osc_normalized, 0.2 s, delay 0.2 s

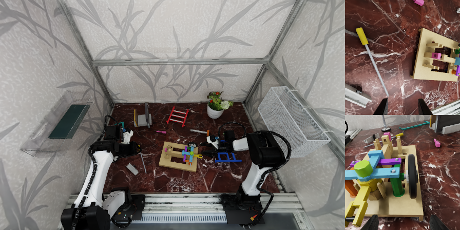R 290 -136 52, 9 96 -28, 99 -13 -12, 57. L 225 251 167, 35 -41 -84, 2 -90 44, 33. Camera -119 46 888, 64 1 -77, 0 -100 -1

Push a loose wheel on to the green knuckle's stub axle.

[0.003, 0.011, 0.002, 0.004, 0.004, 0.001, -0.22, 0.000, 0.003, 0.001, 0.004, 0.000, 0.001, 0.27]
